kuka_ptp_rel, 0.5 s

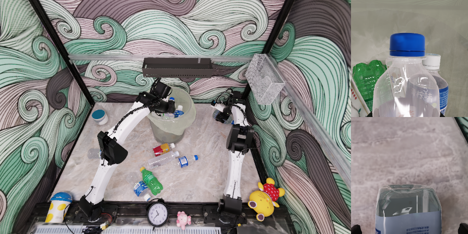R joints -12 155 144 -55 -17 -67, 605 -383 44, 46 21 -86, 79 -54 29, 94. L joints -34 138 151 -64 -2 -28, 488 -36 220, 53 -33 -78, -20 -94 27, 55. Camera -127 -71 879, 64 0 -76, 1 -100 0

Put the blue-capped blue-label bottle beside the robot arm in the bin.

R: PTP_REL {A1 0.09, A2 1.03, A3 1.05, A4 -0.03, A5 0.04, A6 0.09}
R: GRIP(94.2)
L: PTP_REL {A1 0.29, A2 1.57, A3 1.05, A4 -1.70, A5 0.47, A6 0.35}
L: GRIP(48.3)
